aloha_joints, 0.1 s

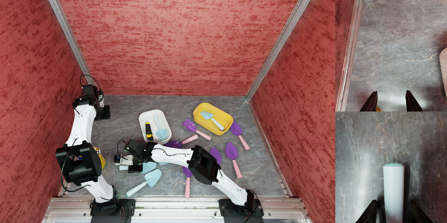R joints 67 141 116 -36 -15 -24, 187 249 18, -6 51 -86, 100 9 -1, 40. L joints 14 97 92 -57 2 2, 401 393 196, 44 8 -89, 18 -98 0, 36. Camera -125 62 887, 63 -1 -78, 0 -100 2
[0.240, 1.695, 1.597, -1.003, 0.027, 0.043, 0.40, 1.164, 2.463, 2.016, -0.629, -0.270, -0.413, 0.44]

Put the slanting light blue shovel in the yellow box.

[0.240, 1.695, 1.597, -1.002, 0.027, 0.043, 0.41, 1.164, 2.463, 2.017, -0.628, -0.269, -0.413, 0.38]
